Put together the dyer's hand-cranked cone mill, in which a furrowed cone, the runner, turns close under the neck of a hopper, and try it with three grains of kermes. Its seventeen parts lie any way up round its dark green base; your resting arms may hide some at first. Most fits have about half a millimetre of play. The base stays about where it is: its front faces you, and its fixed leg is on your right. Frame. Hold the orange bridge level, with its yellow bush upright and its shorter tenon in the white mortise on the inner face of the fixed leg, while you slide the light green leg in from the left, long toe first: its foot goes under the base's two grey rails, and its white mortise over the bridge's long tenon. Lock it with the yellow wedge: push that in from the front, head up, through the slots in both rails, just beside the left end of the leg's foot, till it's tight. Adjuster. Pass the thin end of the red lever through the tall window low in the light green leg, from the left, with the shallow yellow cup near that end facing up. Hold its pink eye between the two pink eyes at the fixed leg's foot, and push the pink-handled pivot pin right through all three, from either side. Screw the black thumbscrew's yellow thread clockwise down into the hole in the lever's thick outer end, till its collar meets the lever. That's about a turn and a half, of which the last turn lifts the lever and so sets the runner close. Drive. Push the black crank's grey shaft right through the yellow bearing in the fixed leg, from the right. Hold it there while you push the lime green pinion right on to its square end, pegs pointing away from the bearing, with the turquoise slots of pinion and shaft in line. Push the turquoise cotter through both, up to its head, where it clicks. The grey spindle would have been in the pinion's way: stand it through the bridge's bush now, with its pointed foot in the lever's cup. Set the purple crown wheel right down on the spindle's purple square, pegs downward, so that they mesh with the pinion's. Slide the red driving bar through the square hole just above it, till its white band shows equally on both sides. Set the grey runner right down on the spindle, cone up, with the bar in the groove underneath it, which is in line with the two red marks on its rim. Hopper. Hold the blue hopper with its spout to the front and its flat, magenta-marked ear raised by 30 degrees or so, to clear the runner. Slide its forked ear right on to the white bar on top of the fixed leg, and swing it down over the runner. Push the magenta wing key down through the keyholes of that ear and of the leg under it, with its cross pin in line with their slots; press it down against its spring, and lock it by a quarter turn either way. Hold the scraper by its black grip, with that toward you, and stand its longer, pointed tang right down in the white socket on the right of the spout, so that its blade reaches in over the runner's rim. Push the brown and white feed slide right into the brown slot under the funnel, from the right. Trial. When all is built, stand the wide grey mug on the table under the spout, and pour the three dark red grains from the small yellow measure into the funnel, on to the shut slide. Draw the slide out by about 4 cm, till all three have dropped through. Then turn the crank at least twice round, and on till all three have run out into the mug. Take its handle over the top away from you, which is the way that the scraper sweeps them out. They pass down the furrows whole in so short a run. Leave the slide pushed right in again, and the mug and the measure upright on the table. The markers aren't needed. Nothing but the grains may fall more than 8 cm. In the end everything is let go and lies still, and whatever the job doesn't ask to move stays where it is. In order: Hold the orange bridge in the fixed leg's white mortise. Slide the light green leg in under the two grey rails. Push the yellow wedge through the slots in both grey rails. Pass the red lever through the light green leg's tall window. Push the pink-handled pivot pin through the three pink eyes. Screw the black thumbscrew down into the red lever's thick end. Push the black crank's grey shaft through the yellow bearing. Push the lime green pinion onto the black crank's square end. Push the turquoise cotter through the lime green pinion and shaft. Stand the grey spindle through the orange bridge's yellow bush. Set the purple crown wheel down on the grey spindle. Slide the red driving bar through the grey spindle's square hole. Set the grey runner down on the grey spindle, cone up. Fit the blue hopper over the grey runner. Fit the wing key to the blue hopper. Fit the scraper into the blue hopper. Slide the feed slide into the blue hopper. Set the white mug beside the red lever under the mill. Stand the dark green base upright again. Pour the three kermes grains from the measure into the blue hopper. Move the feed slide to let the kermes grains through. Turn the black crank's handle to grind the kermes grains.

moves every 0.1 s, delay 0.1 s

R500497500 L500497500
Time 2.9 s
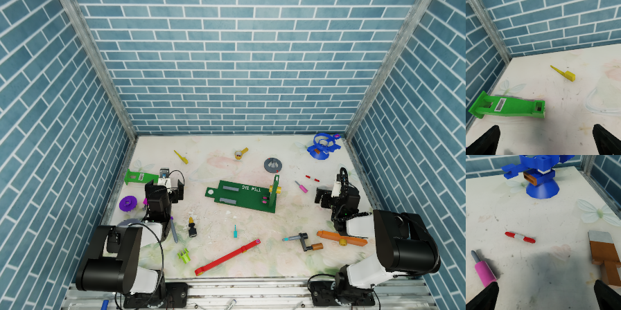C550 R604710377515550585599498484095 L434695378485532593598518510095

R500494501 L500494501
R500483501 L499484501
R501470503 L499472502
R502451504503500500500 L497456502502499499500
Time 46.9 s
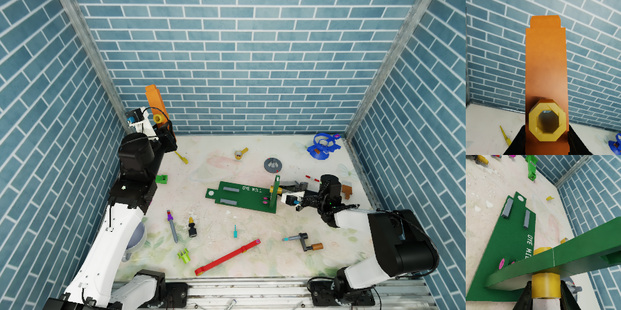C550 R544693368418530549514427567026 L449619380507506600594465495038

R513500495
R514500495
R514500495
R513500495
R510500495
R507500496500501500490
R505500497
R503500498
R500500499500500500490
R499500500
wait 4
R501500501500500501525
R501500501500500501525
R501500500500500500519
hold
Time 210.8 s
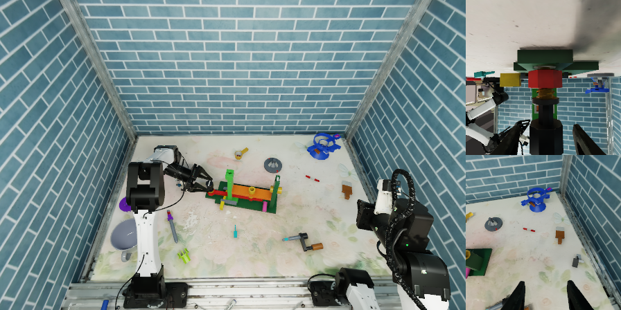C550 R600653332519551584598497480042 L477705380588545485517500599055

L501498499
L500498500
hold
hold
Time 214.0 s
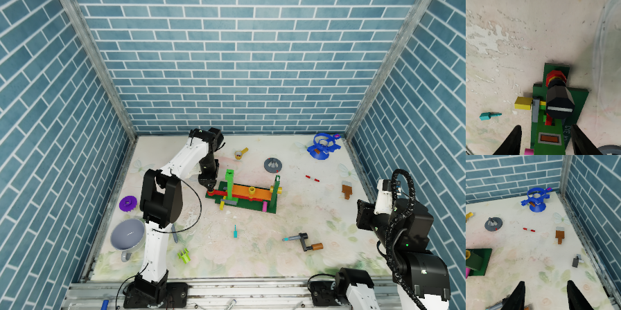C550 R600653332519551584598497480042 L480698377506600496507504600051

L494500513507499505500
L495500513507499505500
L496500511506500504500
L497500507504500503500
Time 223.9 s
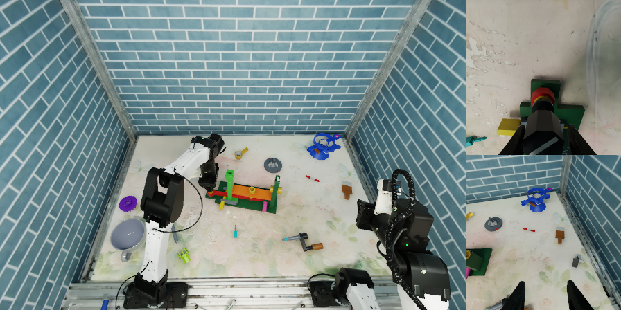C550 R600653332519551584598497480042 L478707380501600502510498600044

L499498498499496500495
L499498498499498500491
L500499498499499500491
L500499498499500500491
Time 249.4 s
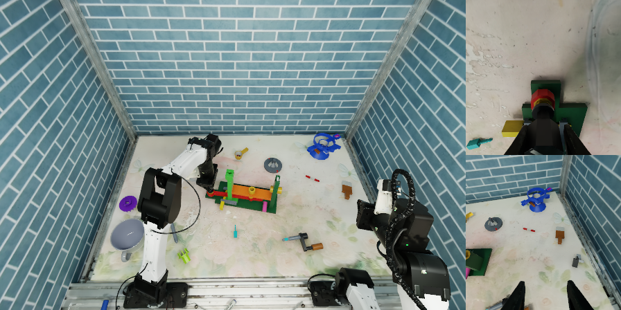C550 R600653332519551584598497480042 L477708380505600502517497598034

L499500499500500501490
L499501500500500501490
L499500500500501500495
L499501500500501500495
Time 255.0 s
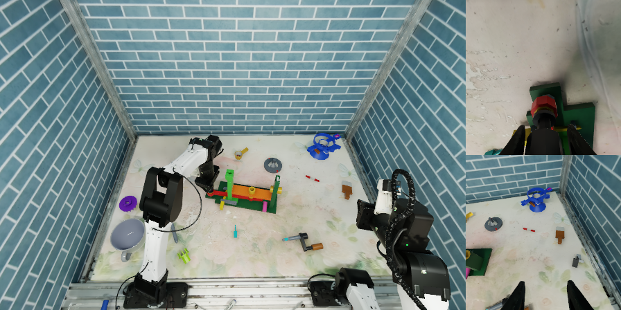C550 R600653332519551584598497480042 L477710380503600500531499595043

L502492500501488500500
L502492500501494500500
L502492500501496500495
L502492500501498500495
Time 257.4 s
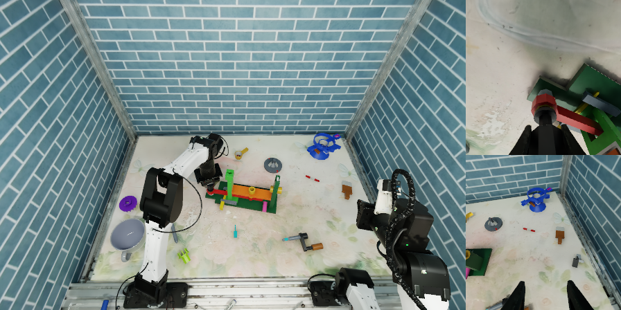C550 R600653332519551584598497480042 L478707379503600500596497527031

L498504502501559501500
L498504502501559501500
L497503502501559501500
L497504502501558501500
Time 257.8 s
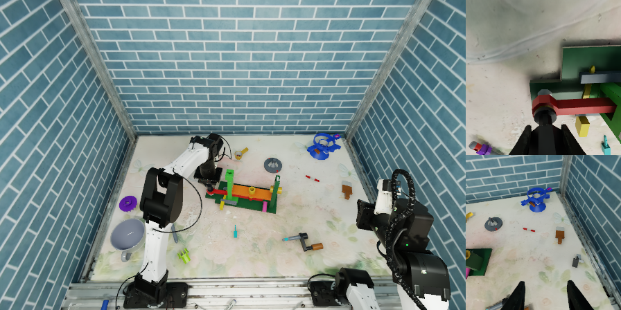C550 R600653332519551584598497480042 L477707379503600499598497480031

L497503502501558501500
L498503502501548501500
L498504503501539501500
L498503503501526501500
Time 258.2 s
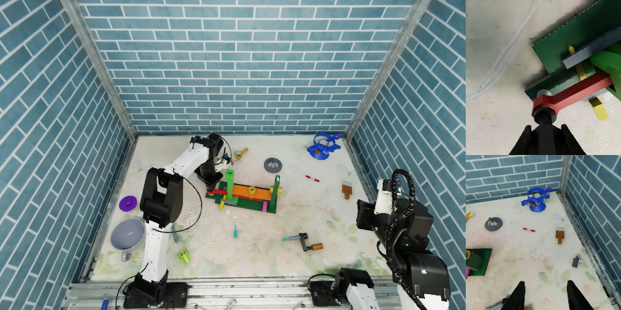C550 R600653332519551584598497480042 L477707378503600498572497431031

L497503504501516501500
L497503503501509501500
L497504504501506501500
L498503504501504501500
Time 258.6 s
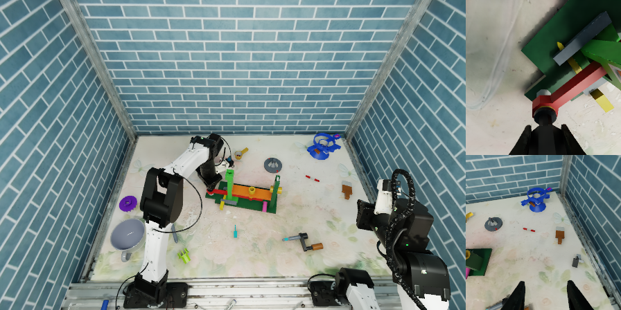C550 R600653332519551584598497480042 L477707378502600498560497420031

L497503504501503501500
L498503503
L498503503
L499503503
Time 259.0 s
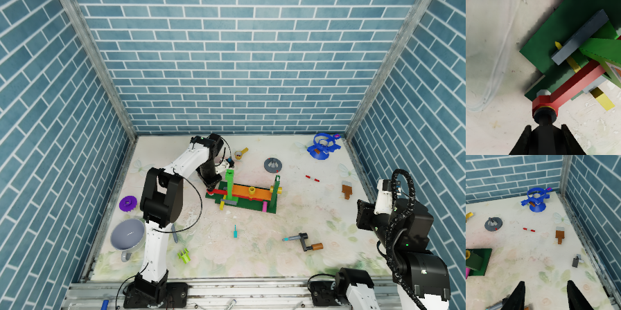C550 R600653332519551584598497480042 L477707378502600498558497418031

L499503503
L499503502
L498503502
L498503501
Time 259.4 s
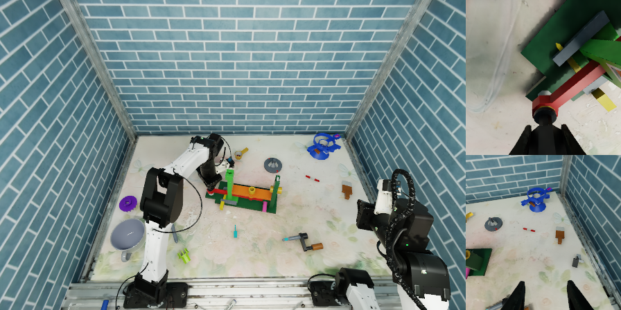C550 R600653332519551584598497480042 L477707379502600499557498418031

L498503500
L498503500
L498503500
L498503500
L498503500
L498503499
L499503499
L499503499
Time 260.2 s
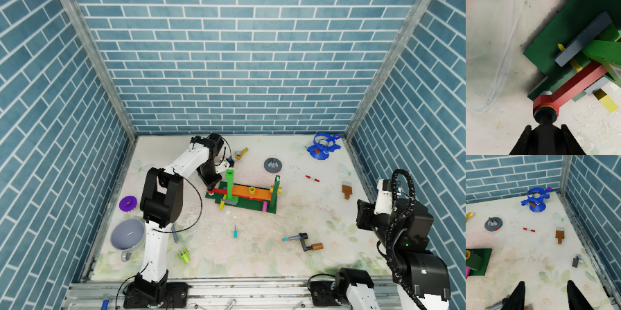C550 R600653332519551584598497480042 L477707379502600500557499418031

L499503499
L499502499
L500502498
hold
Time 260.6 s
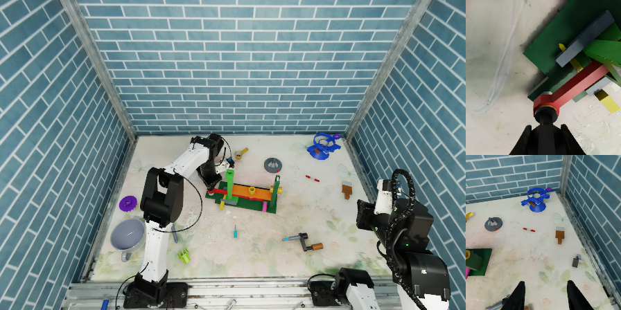C550 R600653332519551584598497480042 L477708379501600499557499418030

hold
L500501499499500499514
L500500499499500499514
L501500498499500499510
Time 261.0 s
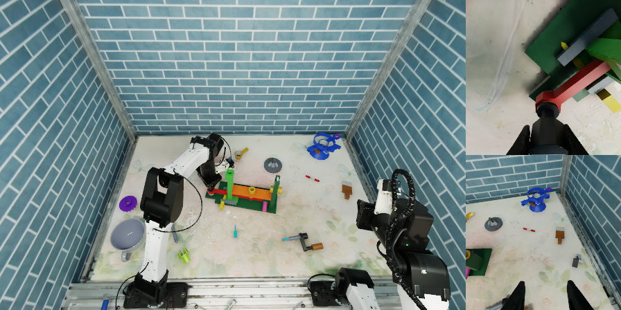C550 R600653332519551584598497480042 L476708380500600500558500418038

L505500497
L506501496
L506501497
L506500496499491498500
L505500496499482499500
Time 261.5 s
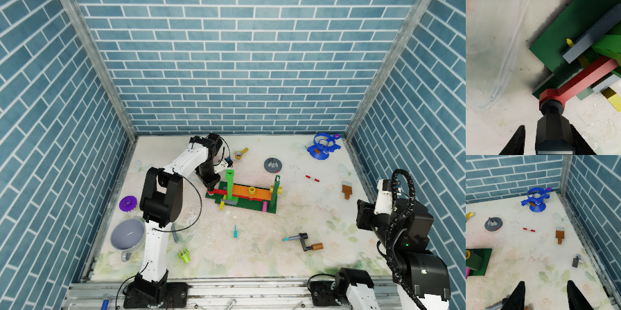C550 R600653332519551584598497480042 L475708380499600500558500419043

L503499497499461499500
L503499497500443500500
L503499497500429500500
L503499499500421500500
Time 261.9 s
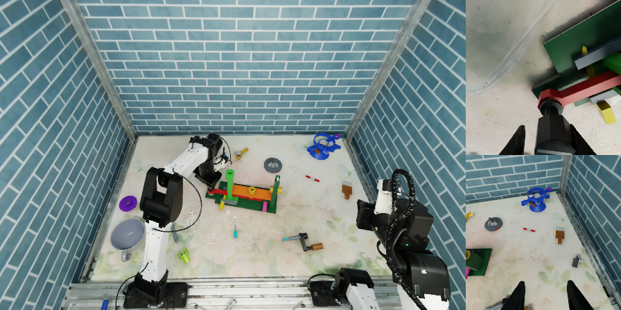C550 R600653332519551584598497480042 L475708379500600499583500444043

L501498500501417500500
L501498501501414500500
L501498502501413499500
L501498502501413499500
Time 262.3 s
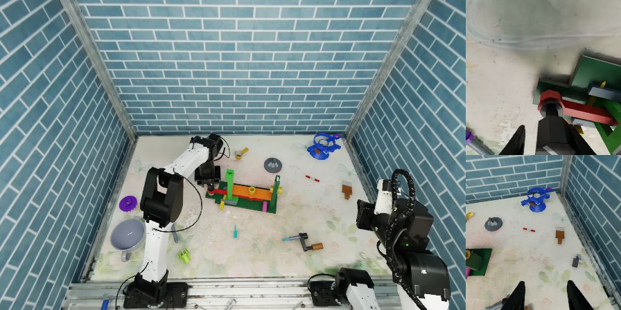C550 R600653332519551584598497480042 L476708379501600499598499518043

L502498502502414499500
L501498502501414499500
L501498502501428499500
L501498502501442499500
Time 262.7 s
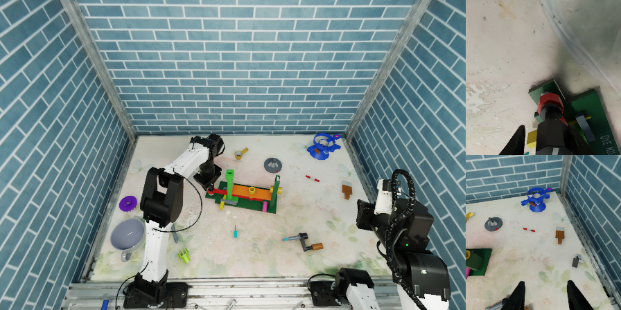C550 R600653332519551584598497480042 L477708380501600500555499583043

L501498502501462500500
L502498502501477500500
L501498502501488500500
L501498502501493500500
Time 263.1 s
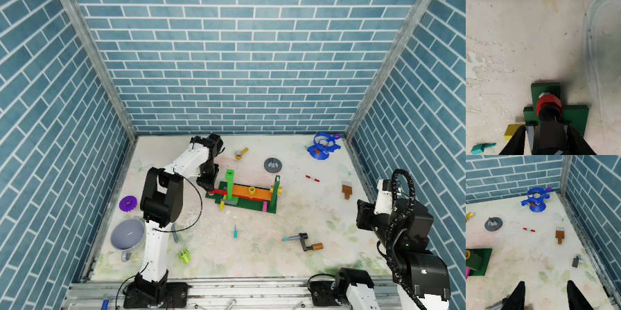C550 R600653332519551584598497480042 L477708380500600501521499598043

L501498502501496500495
L501498502501498500495
L501498502501499500491
L501498502501500500491
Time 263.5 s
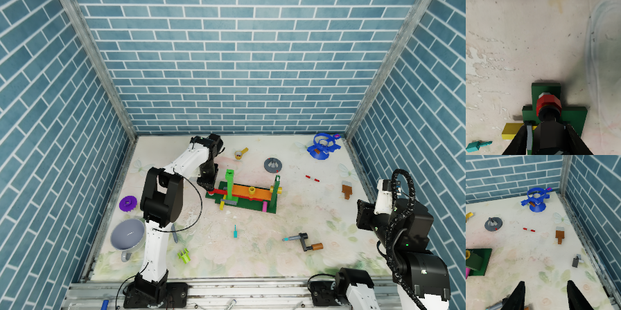C550 R600653332519551584598497480042 L477708380500600501517499599039

L501499501501500500491
L501499501500500500491
L501500501500501500491
L501500500500501500495
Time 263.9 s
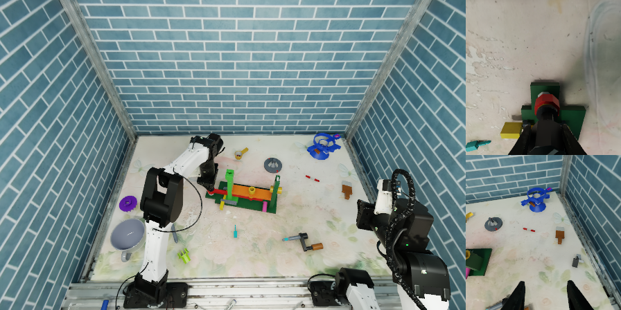C550 R600653332519551584598497480042 L477707381501600502516498599032

L500499500500501500495
L500500499500506500495
L500500499500512500506
L500500499500525501500
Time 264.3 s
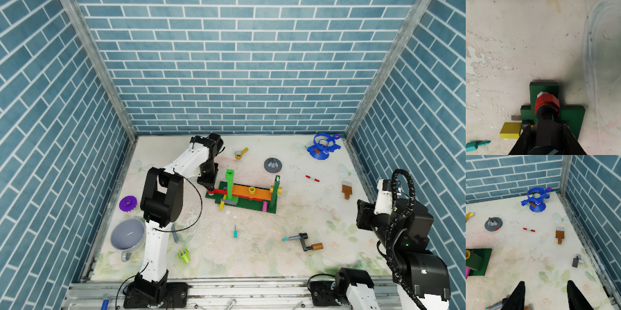C550 R600653332519551584598497480042 L477707381501600502517498598031

L501500499500535501500
L501500499500544501500
L500501499500548501500
L501501499499551501500
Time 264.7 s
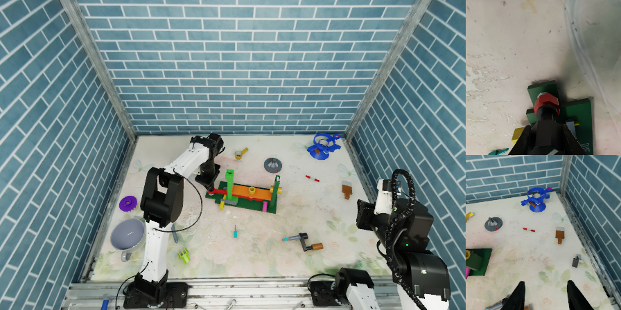C550 R600653332519551584598497480042 L477707380501600502545498589031

L501501499499552501500
L501501499499553501500
L501501499499553501500
L501501499499553501500
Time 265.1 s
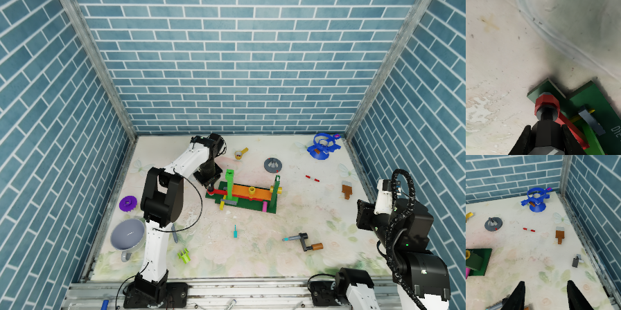C550 R600653332519551584598497480042 L477707380501600501581499559031

L500501499499553501500
L500501499499553501500
L500501499499553501500
L500501498499553501500
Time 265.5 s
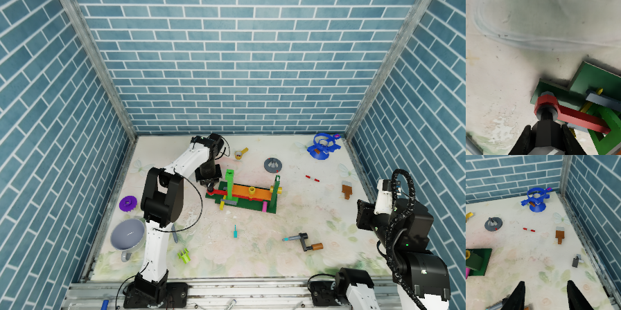C550 R600653332519551584598497480042 L477707379500600500599499515031

L500500500500500500500
L500500500500500500500
L499500498499496500500
hold
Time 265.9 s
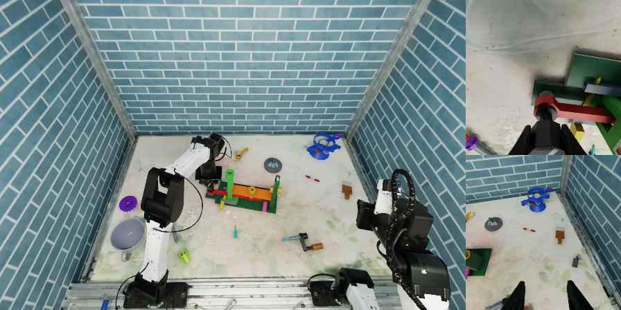C550 R600653332519551584598497480042 L477707379500600500600500499032

hold
L500500501500501500517
L499500501500501500517
L500500501500500500511
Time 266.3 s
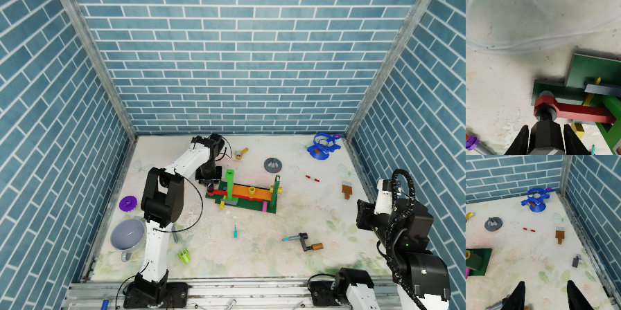C550 R600653332519551584598497480042 L477707379500600500600500499036

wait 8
L499499500
hold
L500496500
L500494500
L500492500
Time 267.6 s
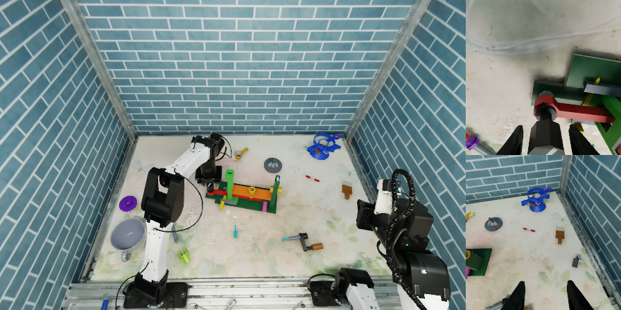C550 R600653332519551584598497480042 L477707379500600500600500499047

L500491499
L499490499
L499490499
L499489498
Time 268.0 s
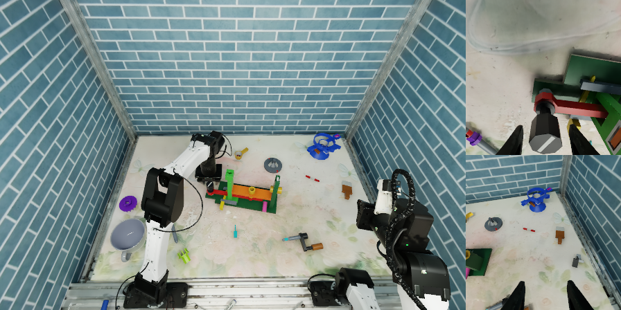C550 R600653332519551584598497480042 L478704380501600501600499499047

L499490497
L500485497501501500500
L500481498502502500500
L500468497504504499500
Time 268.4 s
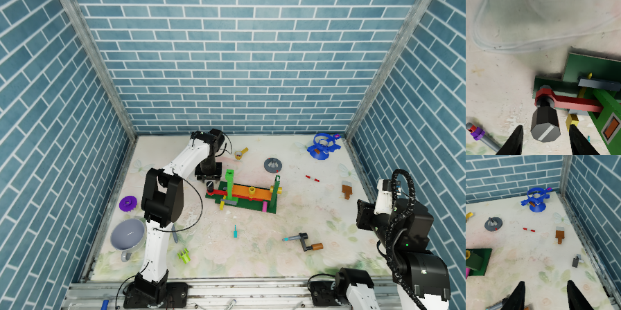C550 R600653332519551584598497480042 L478702380501600500600499499047

L501455496507506498500
L501436491511510497500
L500419485514512496500
L499407478517515495491
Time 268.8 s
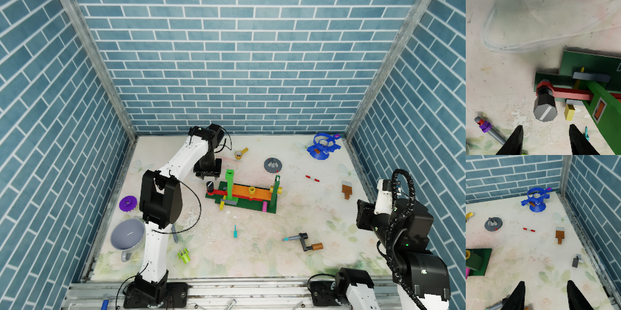C550 R600653332519551584598497480042 L478692379502600504600498494047

L498405473518516495491
L500419470516517496494
L505433471515518497500
L518461478512520498500
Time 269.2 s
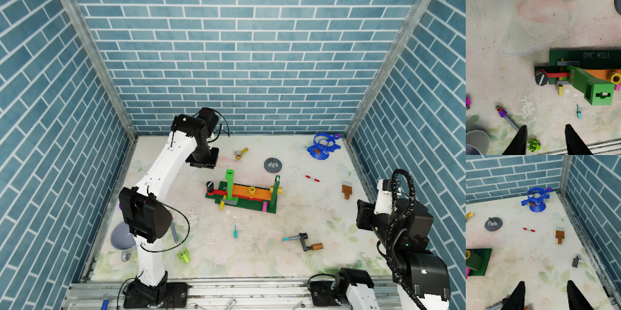C550 R600653332519551584598497480042 L478665373509597520598495480039

L530482488510521499500
L539499496509520499500
L543510503508519498500
L542514506508516497500
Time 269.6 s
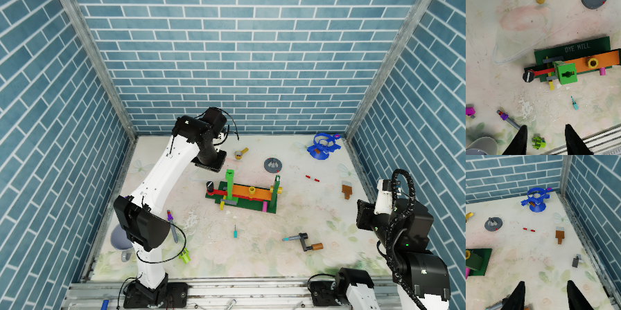C550 R600653332519551584598497480042 L484660367513596524593496463039

L540513509509514496500
L537514509508513496500
L536513508507512496500
L534513507507511496500
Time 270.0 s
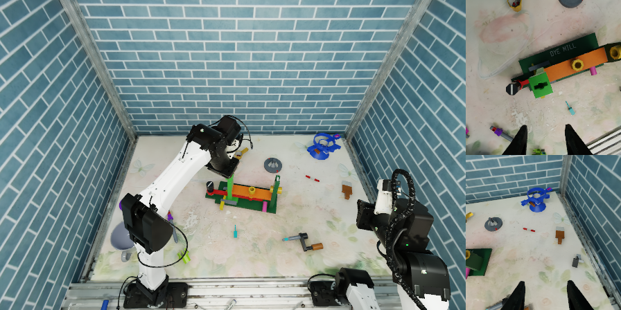C550 R600653332519551584598497480042 L495665366517595525586498450039

L534513506506511496500
L533514504506511496500
L533513503506510496500
L533514501505510496500
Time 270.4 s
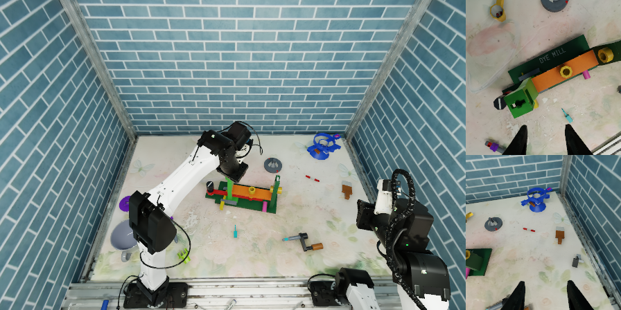C550 R600653332519551584598497480042 L504671366521594526580499441039

L533513500505510496500
L534515499505511496500
L534516498505511495500
L536517496505512495500
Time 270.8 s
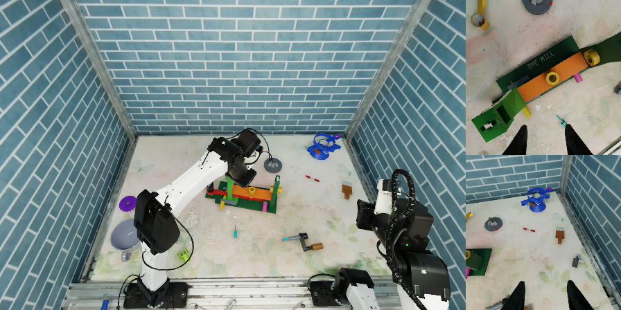C550 R600653332519551584598497480042 L511675364523594525575499434039

L538517495505513495500
L537516494506512495500
L536515494506512494500
L532513494505511494500
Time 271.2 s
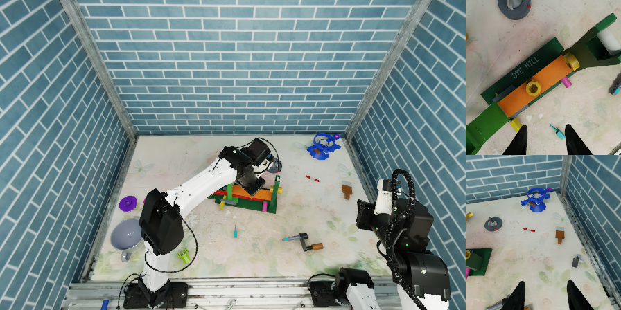C550 R600653332519551584598497480042 L520682360526593524567500426039

L530510496505510494500
L527509496505509495500
L525509495504508495500
L523509495504508495500
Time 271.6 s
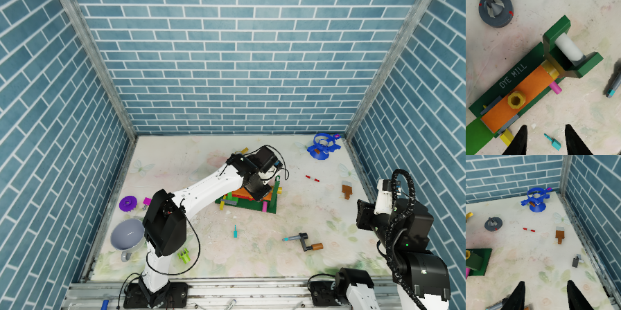C550 R600653332519551584598497480042 L526685358530592524561501421039

L522509495504507495500
L521509495504507495500
L521508495503507495500
L520507495503507495500
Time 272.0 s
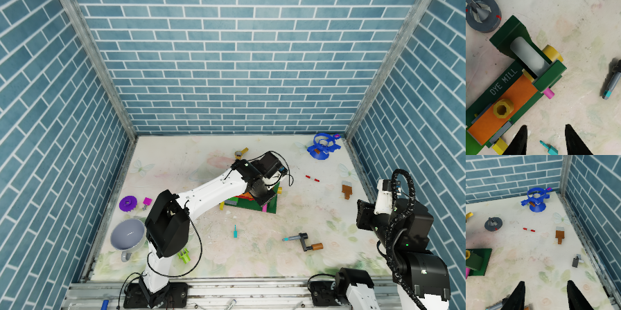C550 R600653332519551584598497480042 L530689355532592523557501418039

L519506495503506495500
L519507494503506496500
L519507494503506496500
L519507494503507496500
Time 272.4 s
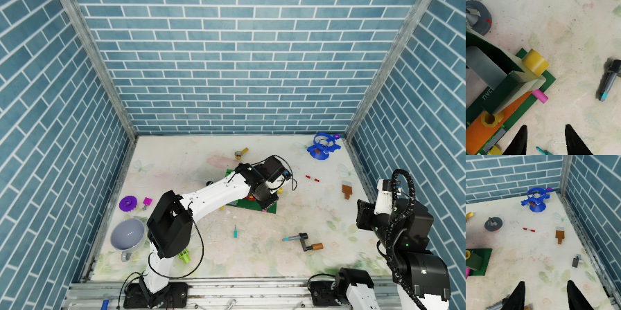C550 R600653332519551584598497480042 L532690353533592523554502416039

L517507494503506496500
L517507494503506495500
L518507493503506495500
L519508492503507495500
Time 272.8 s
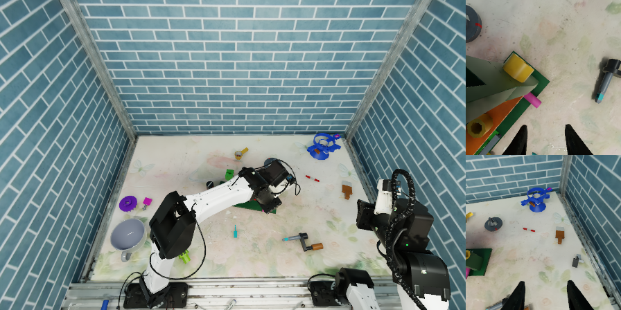C550 R600653332519551584598497480042 L535693351534591522550502413039

L520507491503507495500
L521509489503508495500
L522510488503509495500
L525514484504510495500
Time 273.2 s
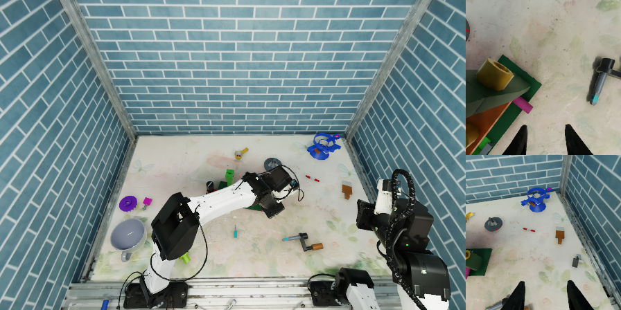C550 R600653332519551584598497480042 L539696348536591521545503411039

L527516481504512494500
L532520473504514494500
L535522468505516493500
L537524464505517492500
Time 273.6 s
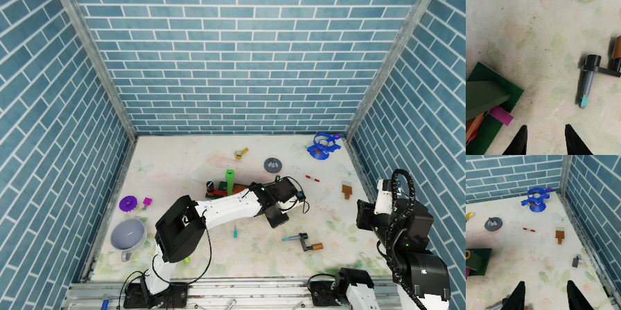C550 R600653332519551584598497480042 L544702340538591518535504407039

L536524461505518491500
L531517470505515491500
L526509479504512491500
L519501492504507491500
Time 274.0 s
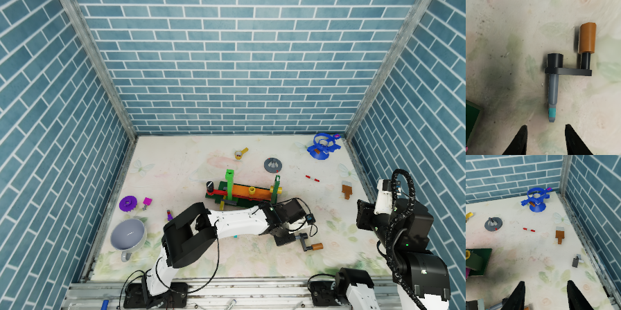C550 R600653332519551584598497480042 L551711328542590514520506402039

L515497498503504492500
L511497499502503494500
L510496499502503494500
L509497499502503495500
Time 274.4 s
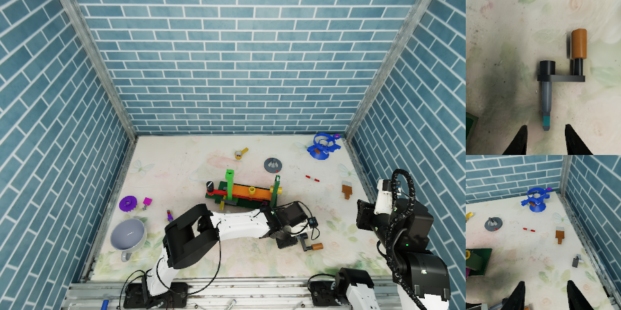C550 R600653332519551584598497480042 L553712327544589514518507402039

L509497498501503495500
L507497498501502496500
L505498498501502497500
L503498499
